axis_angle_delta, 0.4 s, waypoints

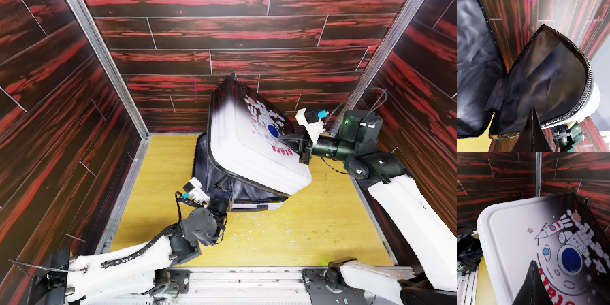R 319 -101 406, 48 85 -24, 87 -49 -1, 0. L 247 61 317, 95 -30 6, -5 2 100, 0. Camera -46 58 797, 63 0 -78, 0 -100 -1

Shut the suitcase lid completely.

right position: 1.7 -6.2 -1.5; rotation: -0.84 0.15 -0.52 4.6; gripper: 1.3
left position: -0.1 1.3 -1.7; rotation: -0.80 -0.44 0.41 2.4
